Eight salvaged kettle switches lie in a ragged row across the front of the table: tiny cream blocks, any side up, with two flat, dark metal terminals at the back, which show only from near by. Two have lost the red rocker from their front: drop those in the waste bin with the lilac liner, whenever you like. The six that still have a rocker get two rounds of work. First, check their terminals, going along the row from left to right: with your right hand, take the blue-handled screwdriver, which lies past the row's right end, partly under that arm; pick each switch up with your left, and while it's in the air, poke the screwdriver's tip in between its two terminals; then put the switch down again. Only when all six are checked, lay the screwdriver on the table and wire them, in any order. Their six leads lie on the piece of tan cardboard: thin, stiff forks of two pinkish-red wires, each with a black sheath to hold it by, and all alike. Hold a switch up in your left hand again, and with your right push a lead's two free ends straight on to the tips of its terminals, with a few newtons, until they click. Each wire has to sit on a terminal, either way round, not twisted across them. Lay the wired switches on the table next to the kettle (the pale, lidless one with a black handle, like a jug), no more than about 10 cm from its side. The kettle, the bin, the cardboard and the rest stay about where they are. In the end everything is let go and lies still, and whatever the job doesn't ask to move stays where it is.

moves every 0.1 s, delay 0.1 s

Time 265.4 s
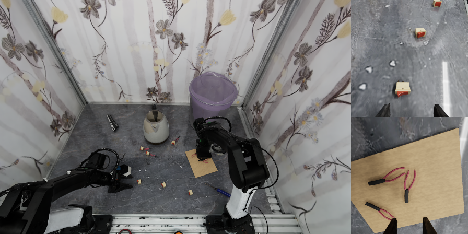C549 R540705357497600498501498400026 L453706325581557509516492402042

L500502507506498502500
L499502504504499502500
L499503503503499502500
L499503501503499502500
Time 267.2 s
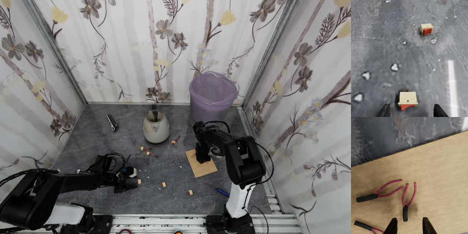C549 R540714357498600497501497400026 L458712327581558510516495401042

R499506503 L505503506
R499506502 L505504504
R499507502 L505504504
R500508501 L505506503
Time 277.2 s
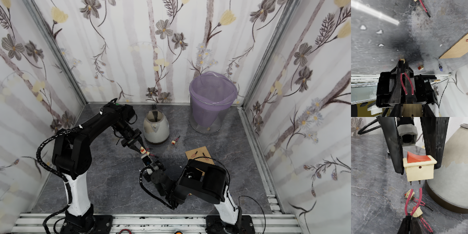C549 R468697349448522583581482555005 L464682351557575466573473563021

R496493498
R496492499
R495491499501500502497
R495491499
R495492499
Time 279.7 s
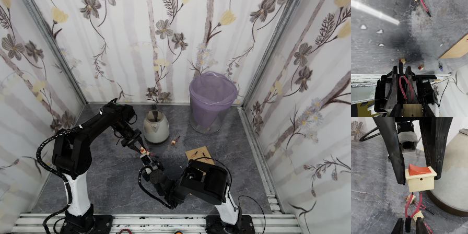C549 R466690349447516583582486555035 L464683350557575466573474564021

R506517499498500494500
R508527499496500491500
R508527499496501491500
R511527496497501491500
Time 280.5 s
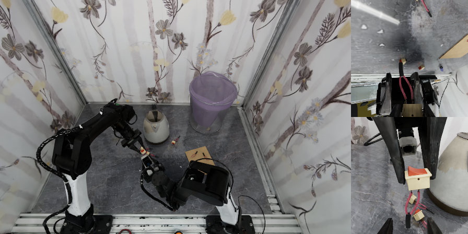C549 R470696344446522582580483557036 L464683350557575466573474563021

R531508492498502496500 L488494513512504502490
R540502501495503492500 L485497520526510504490
R543494507493503490500 L484499527539515505490
R544495513489504487490 L482501532549518507490
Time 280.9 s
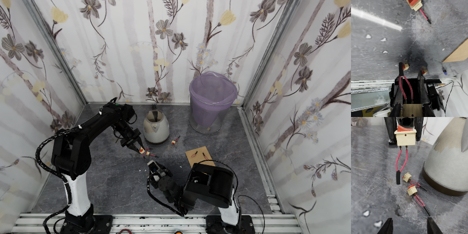C549 R480697343449528582580479557036 L461683353552582474578467553021

R543506512486503484490 L481505534552519510490
R543519509482503481495 L482509540554518512490
R545527506480503479500 L484510545555517513490
R546528505477504479500 L487507548554515514490
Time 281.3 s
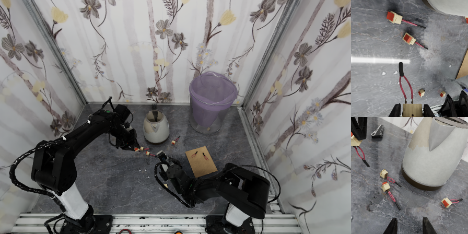C549 R495694349459544580580475554026 L453689358539592508590460519021

R546524505476505481500 L488502551554513514490
R546518507475507484500 L490497553553510513490
R547515507474508486500 L491493552552508513490
R551516506471510487500 L493489551550506512490
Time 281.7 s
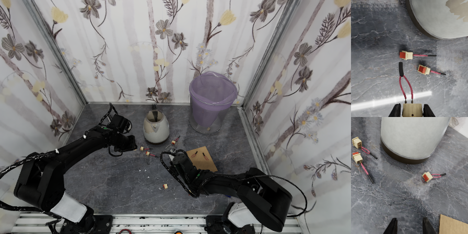C549 R509697355474564572581475552026 L448696365529587539595471494021

R554515505468512488500 L494485551548504511490
R559515504464515491500 L495481549546502510490
R562515503461517493500 L495477548545500509490
R566520500457520497500 L496475545544499508490
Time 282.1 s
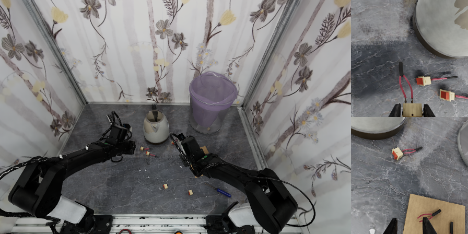C549 R527696363490583555589483542026 L445700372522574563598486483021

R567523496453522500500 L497476542542498508490
R556526490459519502500 L495488539533498505490
R543527486466514504500 L494497537525497502490
R522522478476507503500 L496490532520498499490
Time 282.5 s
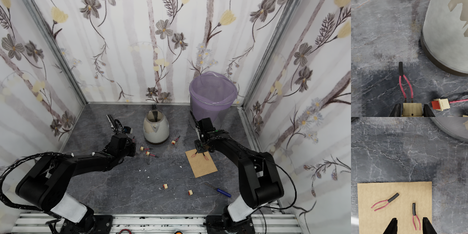C549 R546702367499596527597495525026 L443706377517563576598496480021

R508513479484502503500 L497480526518498498490
R501504484490500502500 L498486521516498498490
R500501489493500501500 L499500517514498498490
R501501491494500501500 L498514514511498499490
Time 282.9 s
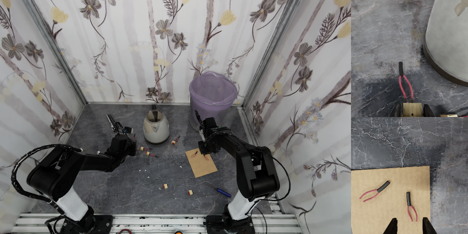C549 R546704365497598520597498525026 L444707380518558579598497480021

R502501492494500500500 L497517512510498499490
R502502492495500500500 L499504515512498498490
R502503494496500500500 L499497515512498498490
R502503495 L497497510509498499490
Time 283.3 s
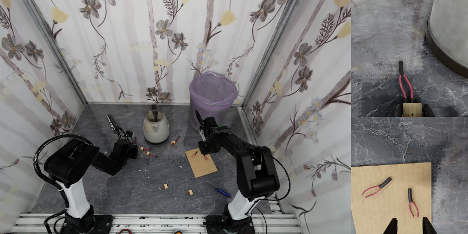C549 R546703363497599517597499525026 L444714382518555581598496480021

R501502497 L496497507506498500490
L496497505505498501490
L495498505504498501490
L496498505504498501490
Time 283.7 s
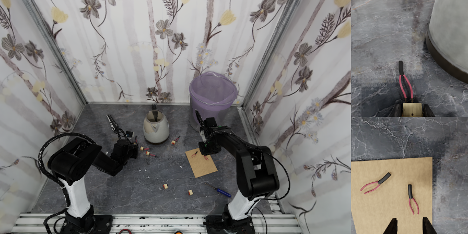C549 R547704363497599515597500525026 L444714382518554582598496481021

L496498505504498501490
L496498504504499501490
L496498503
L497498502
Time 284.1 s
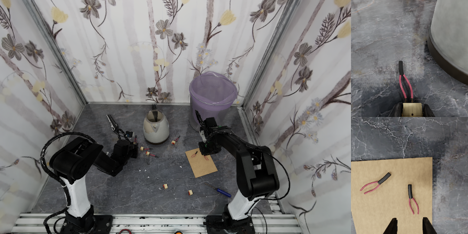C549 R547704363497599515597500525026 L443714383518552584598498481021

L498498501
L499498501
L500498501
L500498501
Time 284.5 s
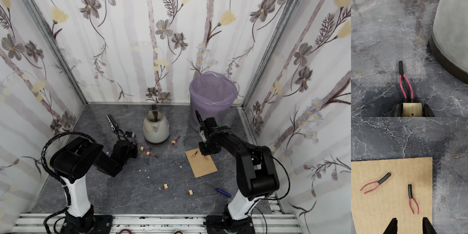C549 R546704363496599515597500525026 L443714383517551584598498482021

L501498501
L501498501
L501498501
L501498501
L501498500
L501498501
L501498501
L501498500
L501498501
L501498500
L501498500
hold
L501498500500500499517
L501498501500500499517
L501498500500500499515
hold
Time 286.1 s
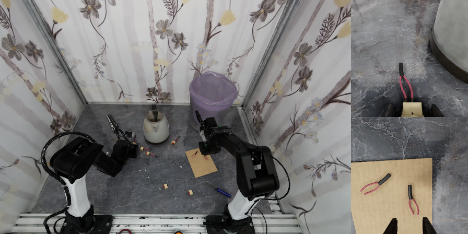C549 R546704363496599515597500525026 L443714383517551584598498482037

hold
hold
L502488495
L504477489
L512469474499507500500
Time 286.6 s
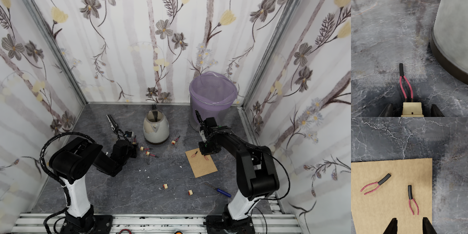C549 R546704363496599515597500525026 L442711382517550585598498482037

L519469460497512502500
L530483445493521504506
L538495437491528506506
L542507432490533508500
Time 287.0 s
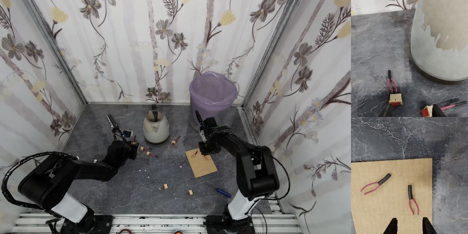C549 R546704363496599515597500525026 L452696368534548581593497463042

L544512430490536509500
L545512429491537508500
L545511429492538508500
L545512428493540507500
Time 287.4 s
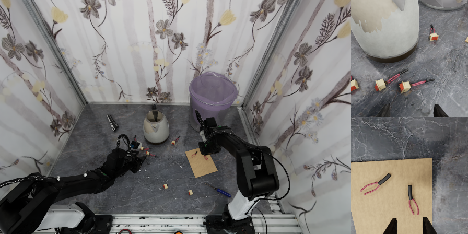C549 R546704363496599515597500525026 L467695349558553562574499433042

L543514428494540507500
L541520428495539506500
L541524428496538505500
L528531447496527504500
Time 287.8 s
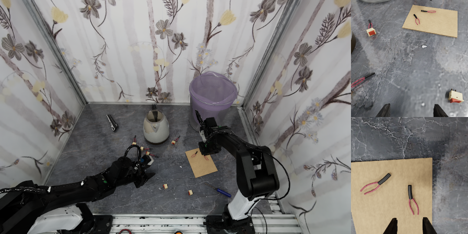C549 R546704363497599515597500525026 L481699328574558534543498410042

L518535466498516503500
L509523485500507500500
L507507495502503498500
L508494500504502496500
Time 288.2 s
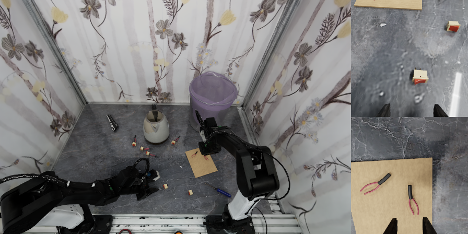C549 R546704363497599515597500525026 L483708322574562526536496407042

L507494500503502497500
L505498499
L504499498
L503501498
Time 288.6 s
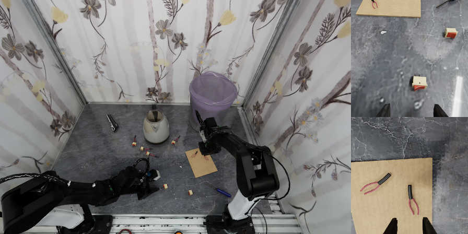C549 R546704363497599515597500525026 L484706322576559527535497406042

L501502499
L500502500
hold
hold
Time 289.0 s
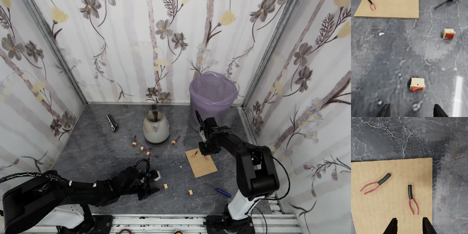C549 R546704363497599515597500525026 L484706322576559526534498406042

hold
R501504502500498500500 L505503498500504500500
R501507504500495500500 L511505496500507500500
R501511506500493500500 L511503497500507500500
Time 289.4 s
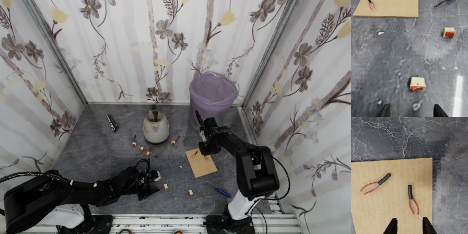C549 R546704363496599516597499526026 L484709322575561525533498406042

R501514507500491500500 L511496498500505498500
R501512505499493500500 L517494503501504496500
R500508503499495501500 L522499505501503496500
R498512504500497501500 L525505506501502496500
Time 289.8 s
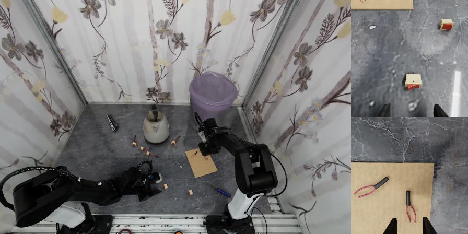C549 R547707364496599516595499532026 L487713321575563521529497404042

R496517504 L525503507502502496500
R496519503 L522497509502500495500
R496518503 L518492510502499495500
R496515505 L513494508501499496500
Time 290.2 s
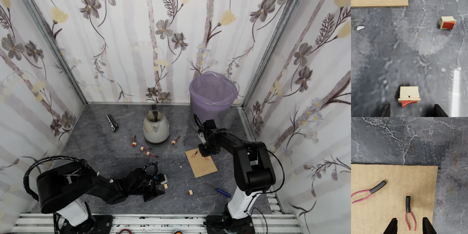C549 R547711364496599515594499533026 L491715322576562520527497404042

R497513505 L511495506501499497500
R497513504 L510496506501499497500
R497511503 L509496505
R497511503 L508496505
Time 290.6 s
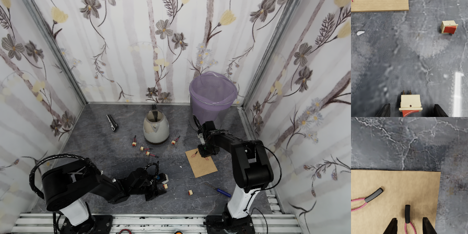C549 R547714366496599516594498533026 L493715322577560521527498404042

R497512502 L506496504
R497512501 L506496504
R497510501 L505496504
R497506501 L506496504
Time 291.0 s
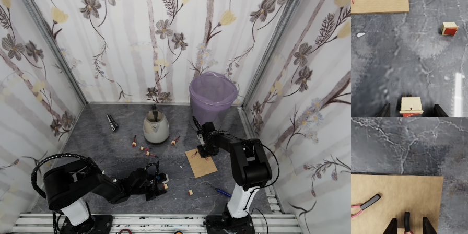C549 R547716366496599516594498533026 L493715323577560521527498404042

R497505501 L505496503
R497505500 L503498501
R497506500
R498505500
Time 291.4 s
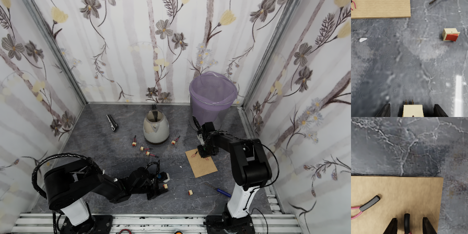C549 R547716366496599516594498533026 L494714323578559521528498404042

R498505500498499501474 L499500500500500500460
R498505500498499501474 L499500500500500500460
R500505499498499499491 L499500500500500500480
R501505498 L500500500500500500480
